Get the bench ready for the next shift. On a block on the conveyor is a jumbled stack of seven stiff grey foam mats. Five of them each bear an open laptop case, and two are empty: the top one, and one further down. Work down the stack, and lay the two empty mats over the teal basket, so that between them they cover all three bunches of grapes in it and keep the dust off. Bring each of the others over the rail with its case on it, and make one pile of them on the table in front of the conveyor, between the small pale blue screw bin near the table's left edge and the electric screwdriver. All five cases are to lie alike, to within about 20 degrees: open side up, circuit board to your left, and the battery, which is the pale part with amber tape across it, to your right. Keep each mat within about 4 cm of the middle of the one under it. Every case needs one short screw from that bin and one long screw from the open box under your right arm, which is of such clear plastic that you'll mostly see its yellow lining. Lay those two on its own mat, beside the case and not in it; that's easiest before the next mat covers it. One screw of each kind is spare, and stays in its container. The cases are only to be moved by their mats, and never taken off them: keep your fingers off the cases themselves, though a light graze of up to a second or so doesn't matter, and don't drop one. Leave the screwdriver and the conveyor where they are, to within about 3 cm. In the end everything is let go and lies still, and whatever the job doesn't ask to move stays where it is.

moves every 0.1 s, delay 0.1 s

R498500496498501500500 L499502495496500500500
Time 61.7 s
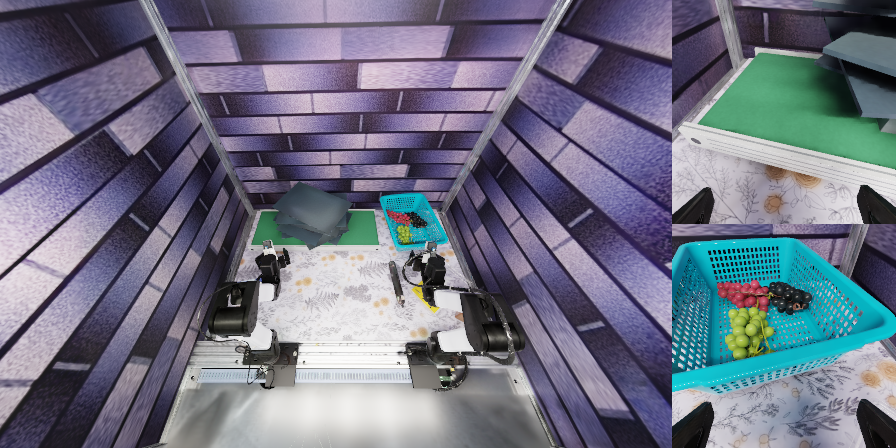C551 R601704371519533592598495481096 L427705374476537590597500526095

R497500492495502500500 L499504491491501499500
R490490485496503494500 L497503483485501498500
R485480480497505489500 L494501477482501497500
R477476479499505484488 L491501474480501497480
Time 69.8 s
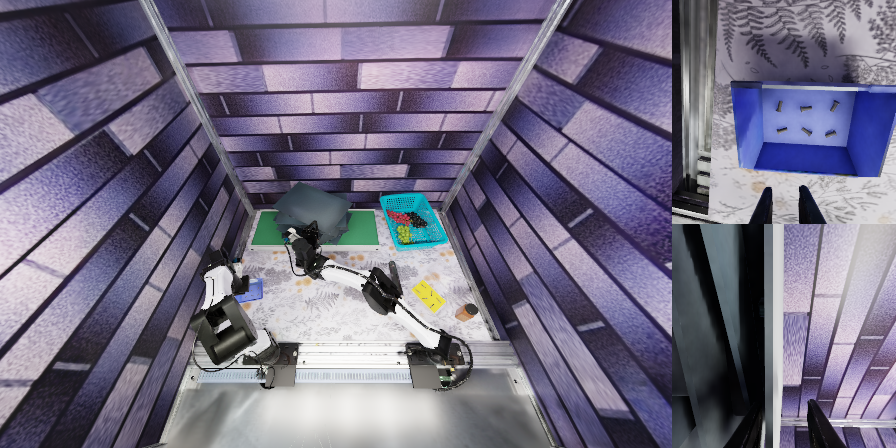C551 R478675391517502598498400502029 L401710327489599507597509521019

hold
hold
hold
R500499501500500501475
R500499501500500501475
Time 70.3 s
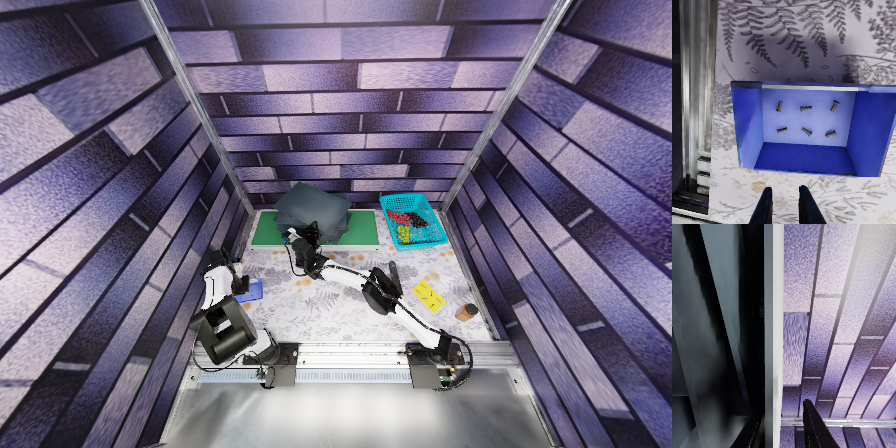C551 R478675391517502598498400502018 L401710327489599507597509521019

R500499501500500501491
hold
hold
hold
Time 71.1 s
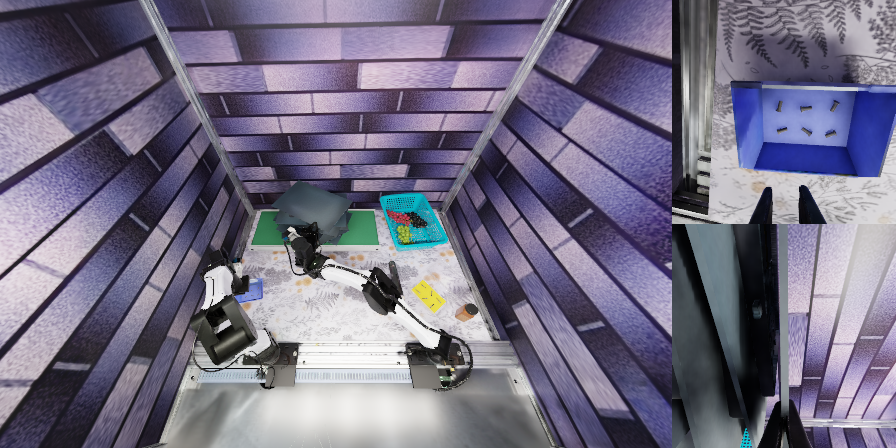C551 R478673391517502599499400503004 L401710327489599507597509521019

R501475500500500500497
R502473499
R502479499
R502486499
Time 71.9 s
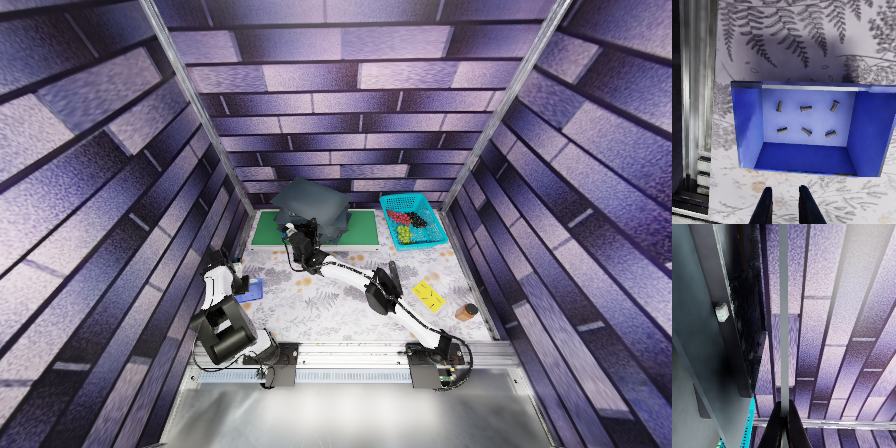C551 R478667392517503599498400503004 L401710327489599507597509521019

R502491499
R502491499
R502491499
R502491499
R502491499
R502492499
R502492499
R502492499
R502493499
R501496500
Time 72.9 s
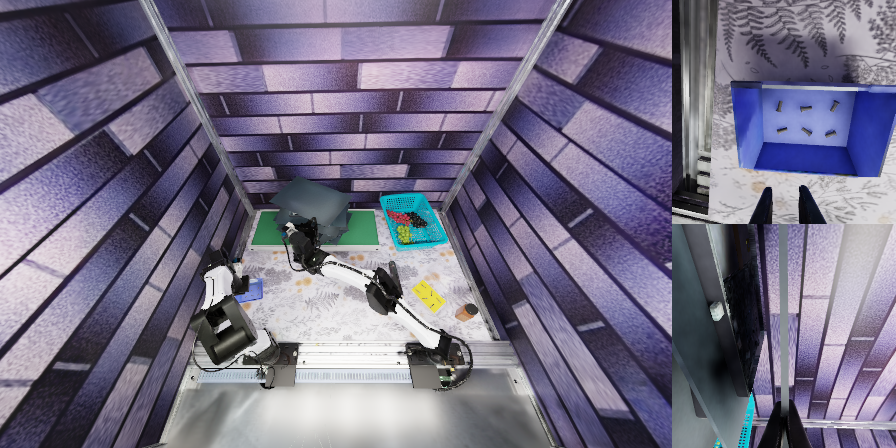C551 R478665391517503599499400503004 L401710327489599507597509521019

hold
R500503500
R500504500
R499504500
R502502500500499500497
R505500500500497501497
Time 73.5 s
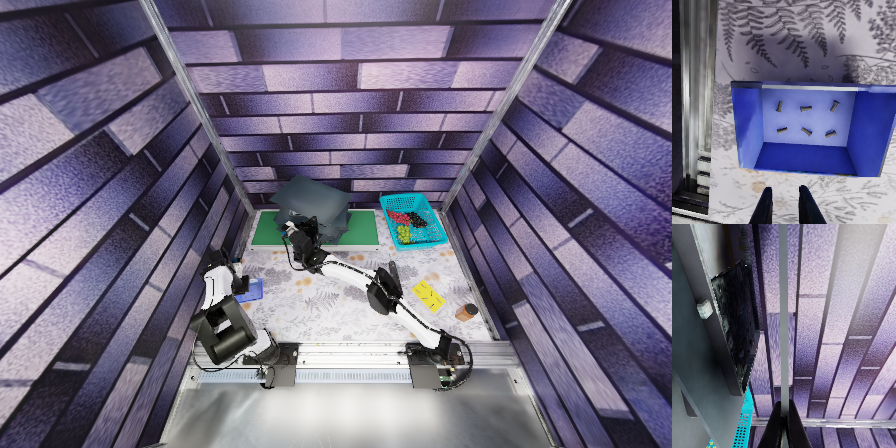C551 R478664391517502599499400503004 L401710327489599507597509521019

R513497500499495502497
R521491500499493504497
R531485500499492506497
R537482499499491507497
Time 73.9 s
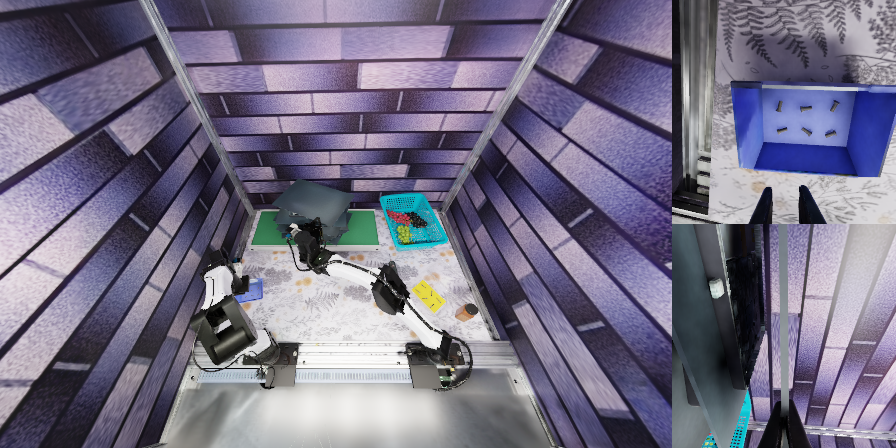C551 R485664391512506599495400507004 L401710327489599507597509521019

R528486500500492507497
R527491500499492506497
R527498500499491505497
R532505498497491502497
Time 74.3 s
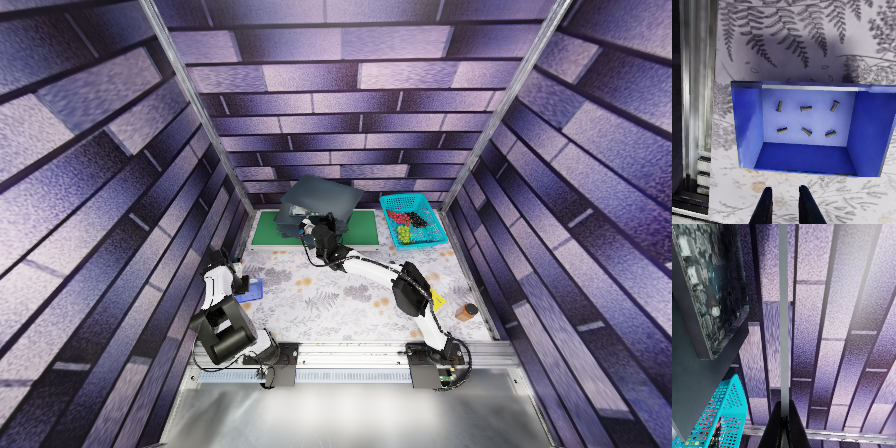C551 R497659391505508600498400508004 L401710327489599507597509521019

R536501500498492503497
R537496501499492504497
R536496501500492504497
R522499500500493504497
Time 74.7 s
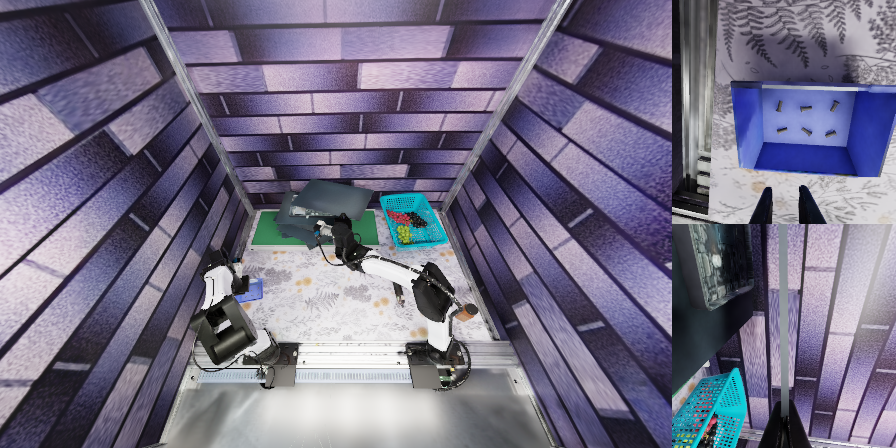C551 R510659391501511599497401511004 L401710327489599507597509521019

R521501501500493503497
R523504501499492502497
R533506501499492500497
R525503502500495501497
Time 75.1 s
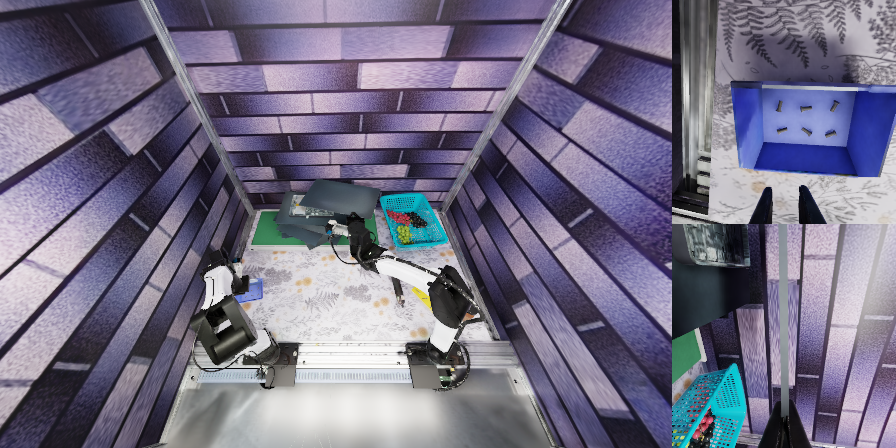C551 R523658392495513599497401513004 L401710327489599507597509521019

R524500502501494501497
R523502502501493501497
R531507501500492500497
R523504503500494500497
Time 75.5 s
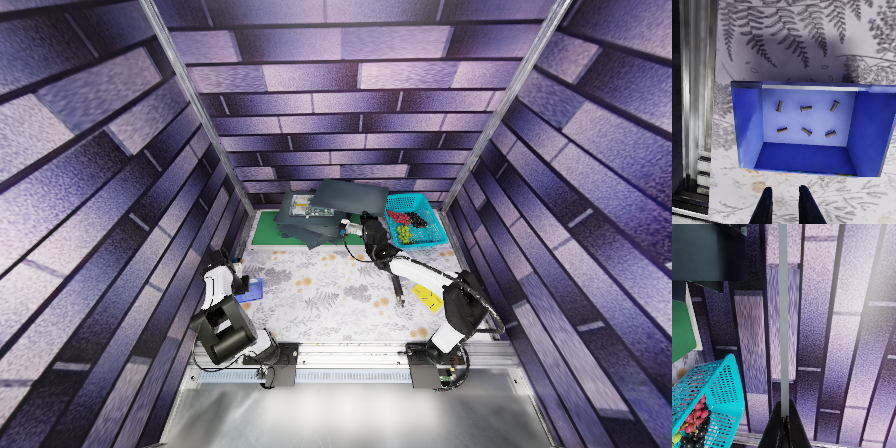C551 R534658392492513599498401513004 L401710327489599507597509521019

R523502503501493501497
R522503503501492501497
R529508503500491500497
R522507504500494500497
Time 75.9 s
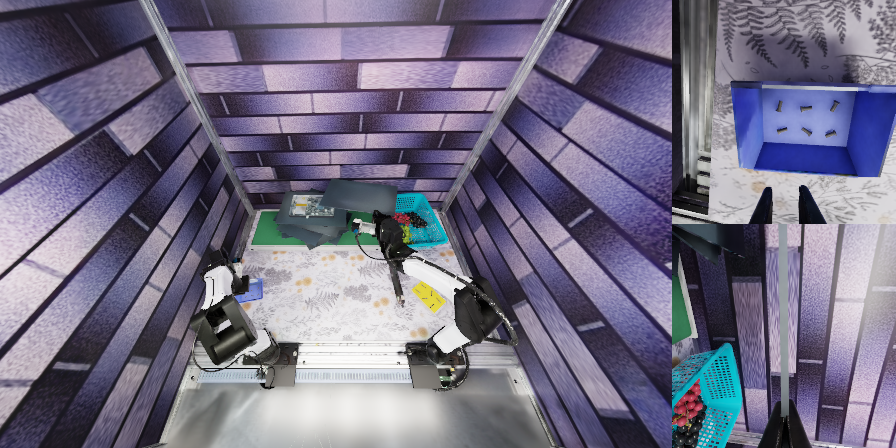C551 R544657393489513599498401513004 L401710327489599507597509521019

R521506505501493500497
R521508505501492500497
R528511505501491499497
R522508504501494500497
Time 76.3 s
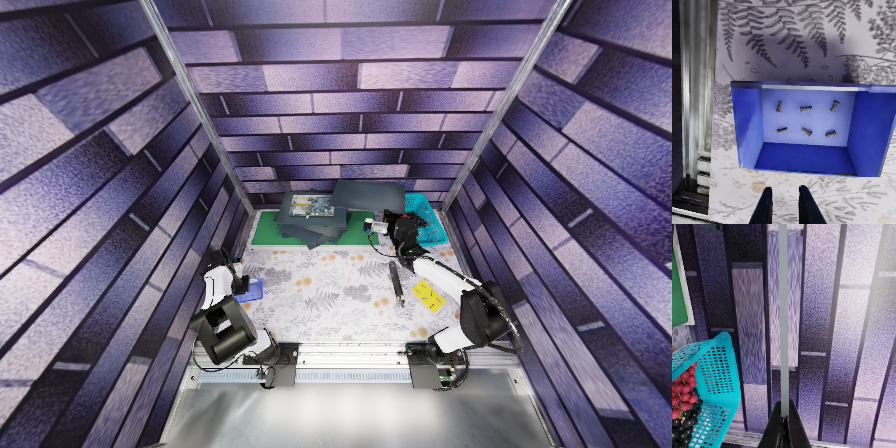C551 R555658395486513598498401513004 L401710327489599507597509521019

R520507505501493500497
R520509506501492500497
R526513507501491500497
R522513506501494500497
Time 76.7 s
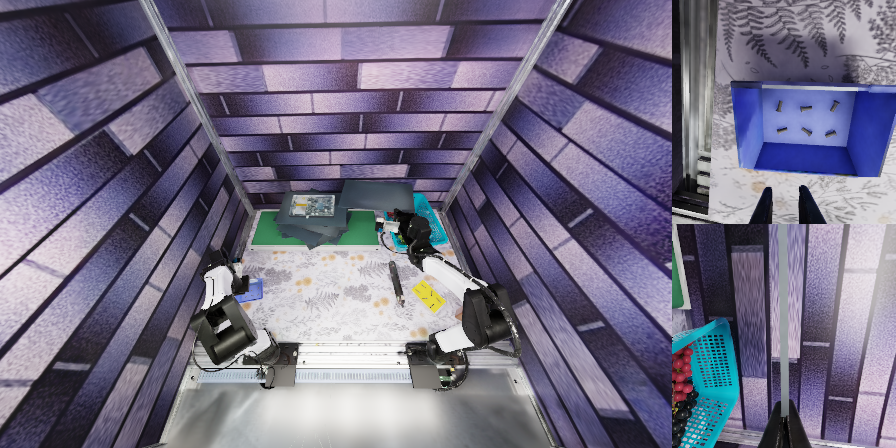C551 R566660397484513598497401513004 L401710327489599507597509521019

R518516507500493499497
R517520509500492499497
R524526512498492499497
R521529512497494499497
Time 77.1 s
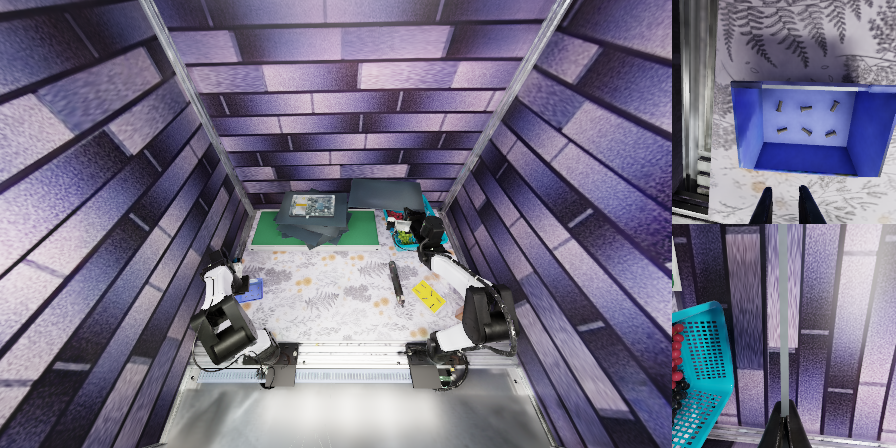C551 R578660400481510598497401510004 L401710327489599507597509521019

R518535512496494499497
R516535512496493499497
R521538515496493499497
R519534512496494499497
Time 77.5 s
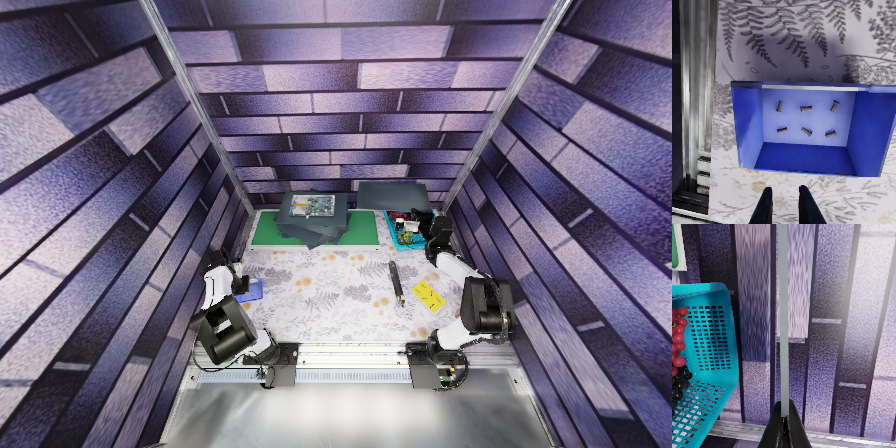C551 R586666402479513597496401512004 L401710327489599507597509521019

R519533513497494499497
R517529514498494499497
R522531517498494499497
R517526513498495500497
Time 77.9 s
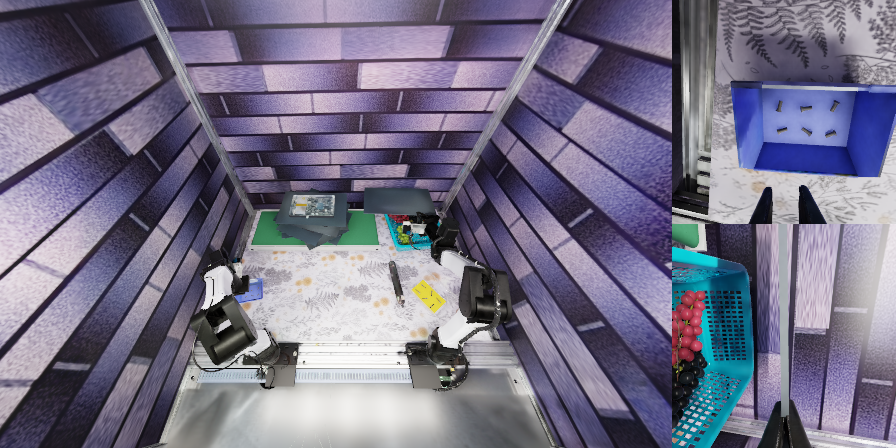C551 R596676406477517596495402517004 L401710327489599507597509521019

R517527512498495500497
R518528512498495500497
R518527513499496500497
R519529511498497500497
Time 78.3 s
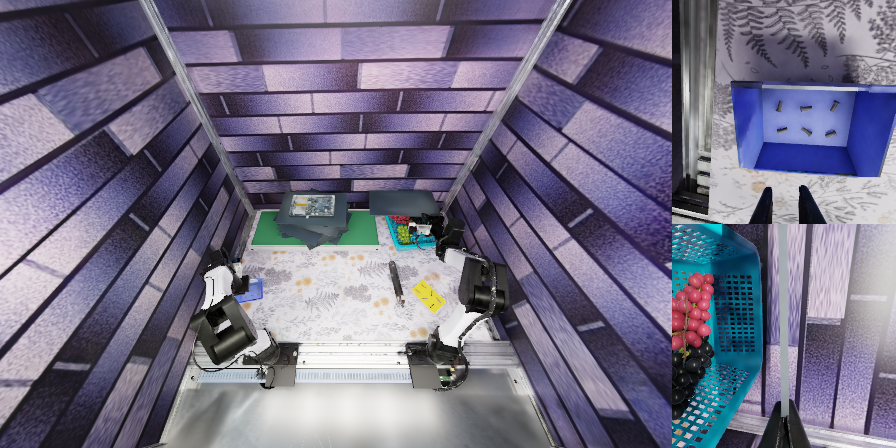C551 R603681408476519595494402518004 L401710327489599507597509521019

R516527510498497500497
R513522509498497500497
R511520508
R506519506498498501497
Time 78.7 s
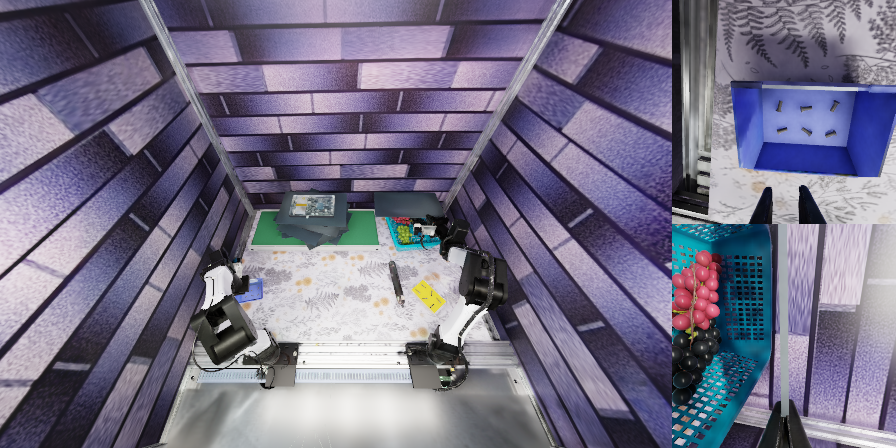C551 R610685410476520595494402519004 L401710327489599507597509521018

R503519505498498501497
R500519505497498501497
R500519504497498501497
R500526504492498501514
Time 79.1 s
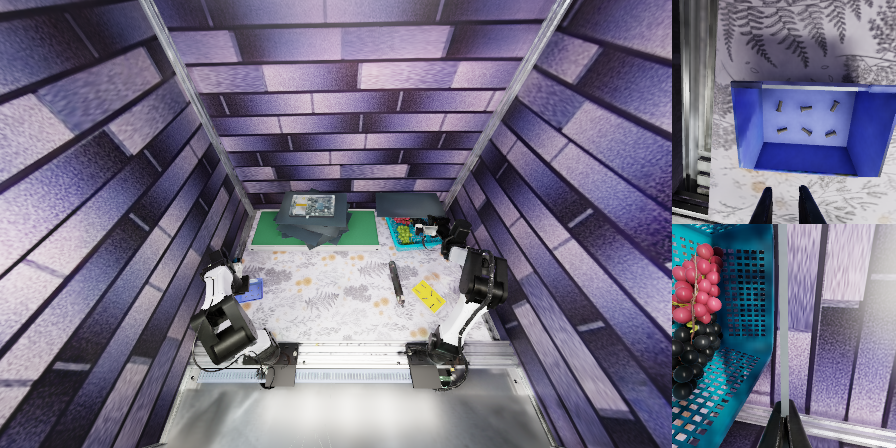C551 R612686411476520595494402519004 L401710327489599507597509521018

R499535503487499500507
R499541504482499499517
R498547503478499499510
R497548504477500498522
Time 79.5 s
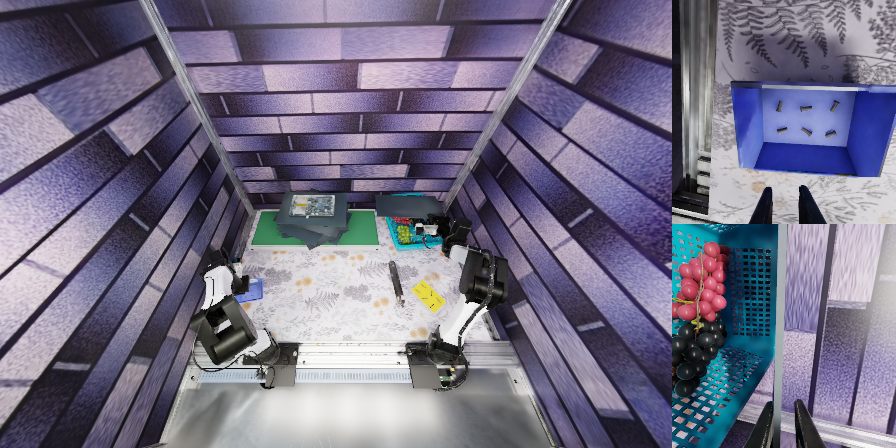C551 R612687412476527593491404525022 L401710327489599507597509521018

R496549504477500498515
R496549502478500498508
R494545500481500499500
R493543500483499500515
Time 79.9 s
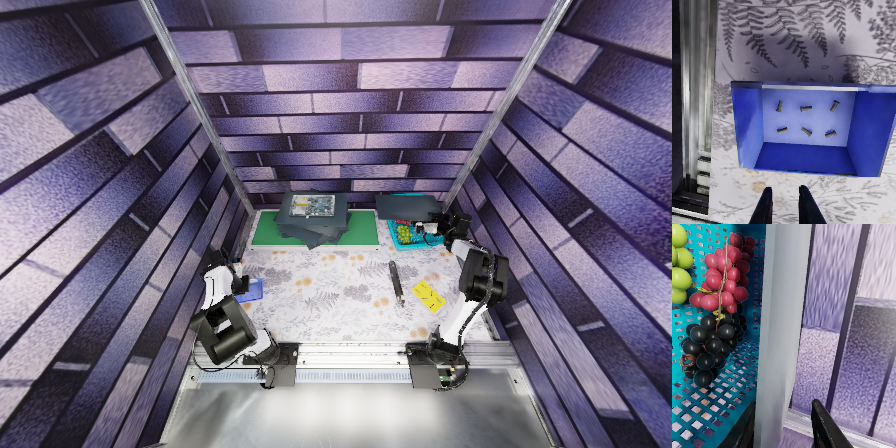C551 R614692414479539589488408537037 L401710327489599507597509521018

R493541501483499500515
R493540503483499499508
R492540503483499499500
R492538500485499500500
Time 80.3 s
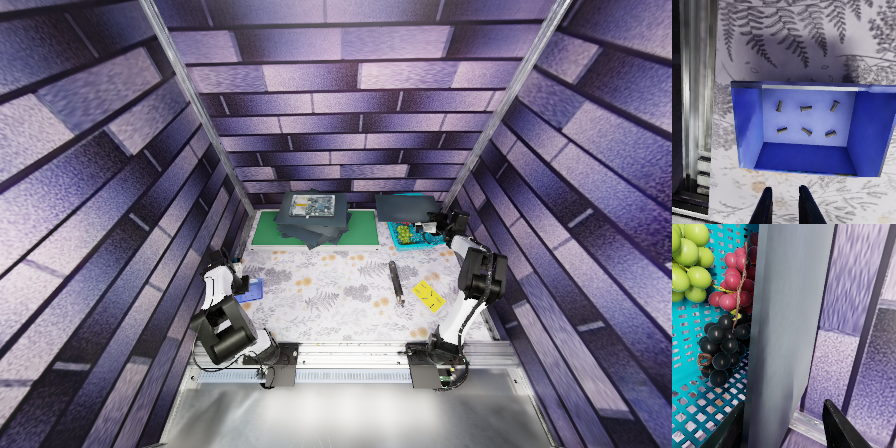C551 R614694415480546586486411544051 L401710327489599507597509521018

R492536498487499501500
R493534497489499501500
R493531498491499501500
R493528499492499501500
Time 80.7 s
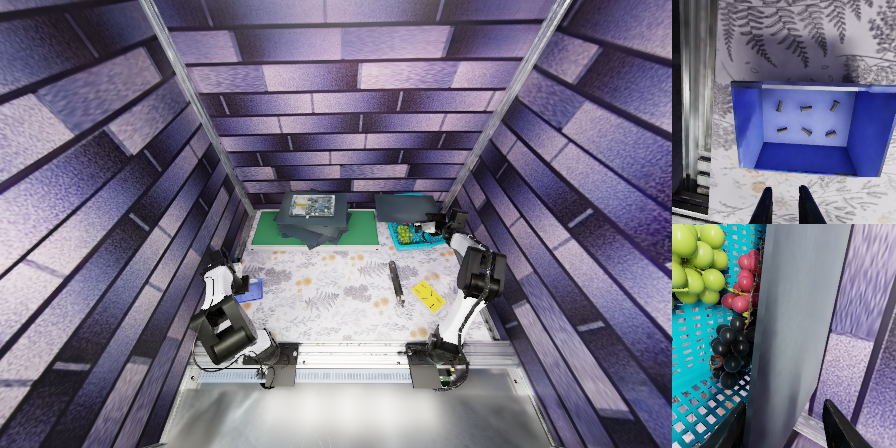C551 R614697415480551583485414549051 L401710327489599507597509521018

R493528500493499502500
R493524499494499502500
R496515499496500501500
R499505499
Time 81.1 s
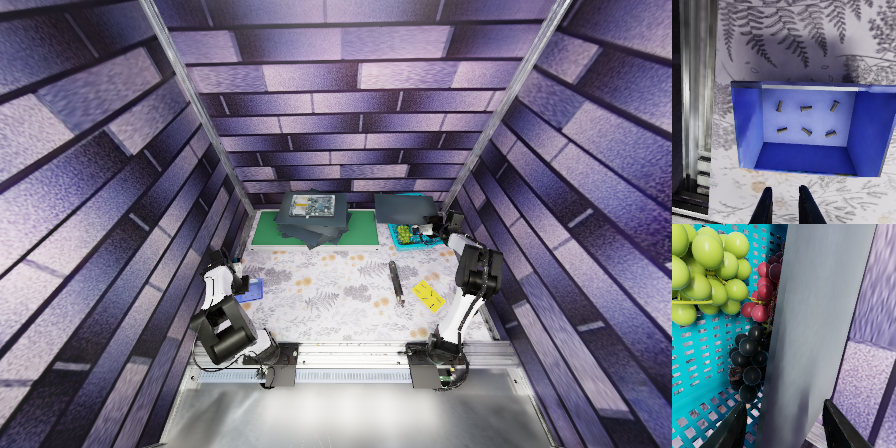C551 R612704414479556580486417554051 L401710327489599507597509521018

hold
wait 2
R501497495 L504495500500499499500
R501495491500499500500 L508490499498498498500
R503491480 L515479506502495496500
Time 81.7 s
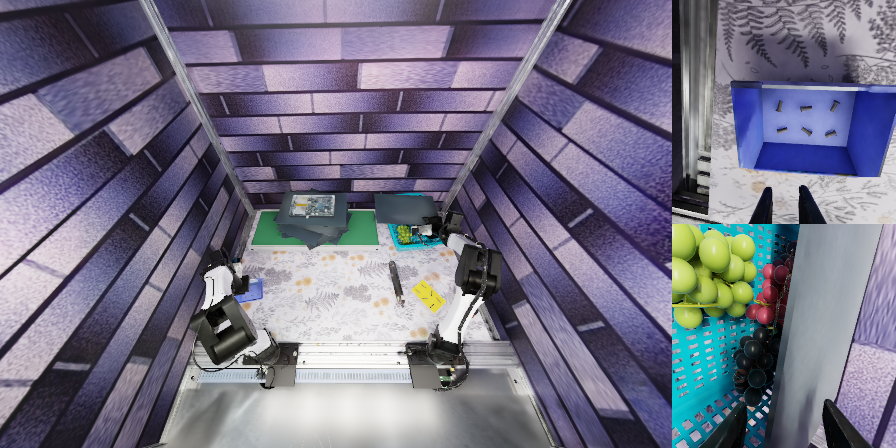C551 R612704414479557580486418555051 L401709327489599506597509522018

R505485469499498501500 L521468514506492494500
R503481472 L519472514507492495500
R496467473504494503500 L524468518512489493500
R485462472506489505500 L528465522515486491500
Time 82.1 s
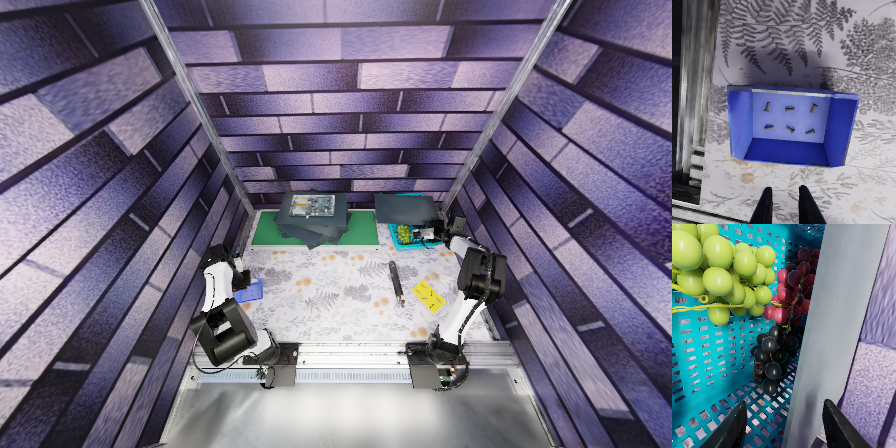C551 R613701408478558579486418556051 L406702330493599511596504529018

R469461473508483508500 L533459528519484489500
R460458478511478509500 L535456532522483489500
R456462484512477510500 L535459530522482488500
R454469486511476510500 L534462529521482488500
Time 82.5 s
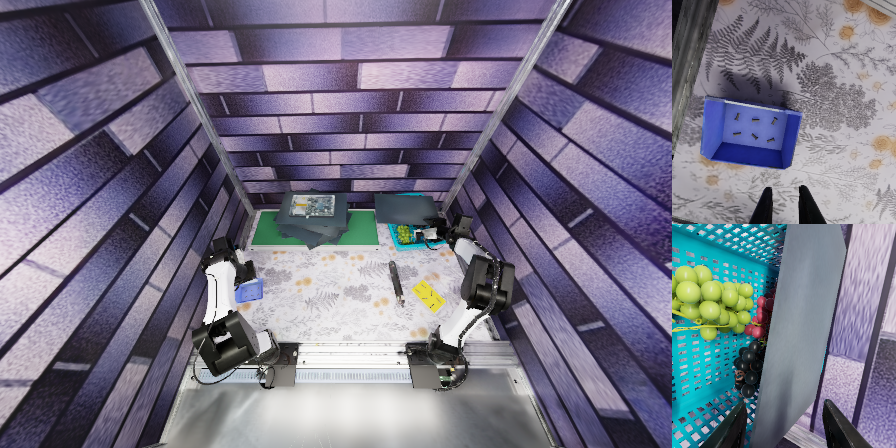C551 R604691402463550578484413547051 L415691338498596527591490541018

R463476488509480508500 L525470525517485490500
R460475490510480508500 L524469527518485491500
R458473490511479508500 L525467529519484491500
R463475491511481507500 L523469527518487493500
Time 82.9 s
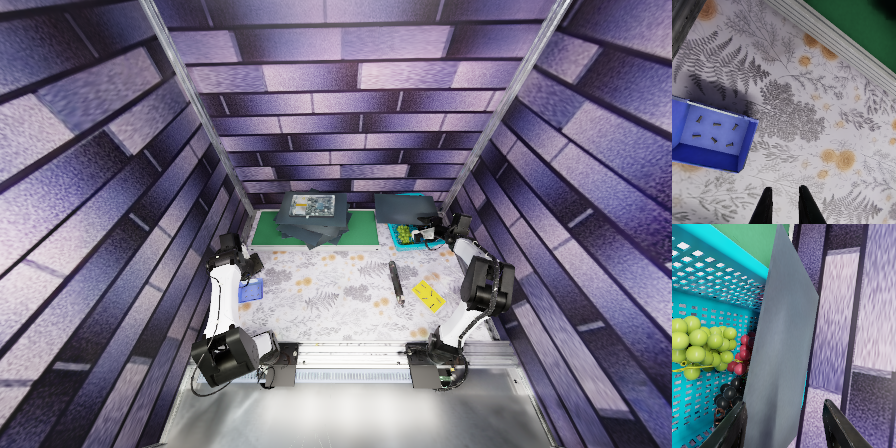C551 R596687401448542574484410540051 L422685342502593538584478550018

R462475491511480507500 L524467528520486492505
R461475491512479508500 L524465530521484492505
R465478492510482507500 L520469527519486493500
R463479493510481508500 L523469528520485493500
